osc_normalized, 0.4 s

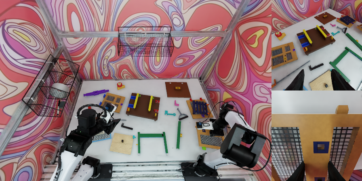R 205 -432 59, 1 0 -100, 98 -18 1, 40. L 216 172 263, 66 -56 -50, -65 -76 1, 45. Camera -119 63 905, 63 -1 -77, -2 -100 -1

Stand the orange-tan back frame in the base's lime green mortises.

[-0.002, -0.001, -0.004, 0.002, 0.004, 0.000, 1.00, 0.000, 0.000, 0.000, 0.000, 0.000, 0.000, 0.02]
